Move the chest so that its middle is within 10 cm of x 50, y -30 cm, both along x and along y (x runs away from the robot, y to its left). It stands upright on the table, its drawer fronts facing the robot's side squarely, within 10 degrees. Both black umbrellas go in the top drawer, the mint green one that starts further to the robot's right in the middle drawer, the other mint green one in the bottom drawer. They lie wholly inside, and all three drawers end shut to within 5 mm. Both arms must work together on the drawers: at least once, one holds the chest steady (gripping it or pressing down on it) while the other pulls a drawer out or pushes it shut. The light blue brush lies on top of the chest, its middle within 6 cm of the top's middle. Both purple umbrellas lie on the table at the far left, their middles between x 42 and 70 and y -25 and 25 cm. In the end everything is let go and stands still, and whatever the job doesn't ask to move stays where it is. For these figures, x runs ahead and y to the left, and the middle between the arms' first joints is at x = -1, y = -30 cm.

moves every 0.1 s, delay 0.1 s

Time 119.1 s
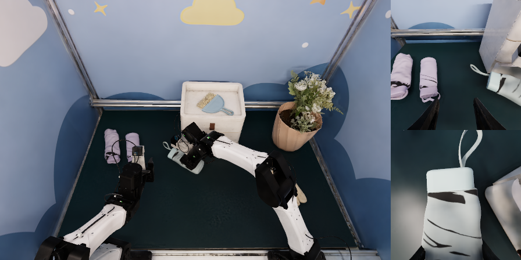C550 R492705375463590522553501585050 L452685366501535594600500498045

R505473495
R503472497
R501471498502500502490
R500471499503500503490
R498474501503500503490
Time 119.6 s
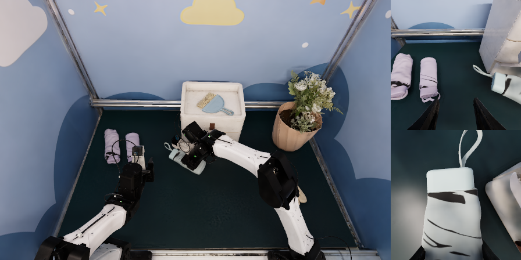C550 R494703374465591521553501585050 L452685366501535594600500498045

R499483501503500503490
R499495501
R500505500
R500509500
R500509500
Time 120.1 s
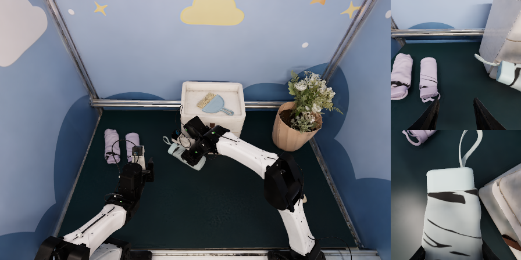C550 R493695374461589524553500585050 L452685366501535594600500498045

R500509500
R500509499
R500509500
R500509500
R500508500
R500507500
R500506500
R500506500
R500505500
